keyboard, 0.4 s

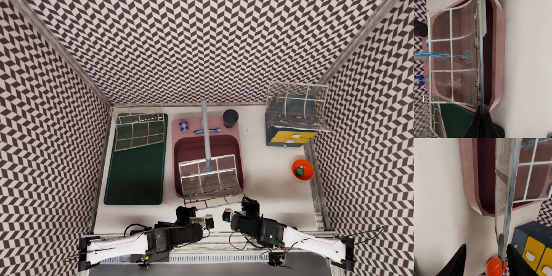R 162 975 52, -11 83 55, -5 -56 83, 45. L -61 949 30, 33 77 54, 8 55 -83, 1. Camera 1150, 0 94 35, 100 0 0

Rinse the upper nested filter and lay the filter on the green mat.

R> a1 s2 z6 L> r1 w1 q1 x1
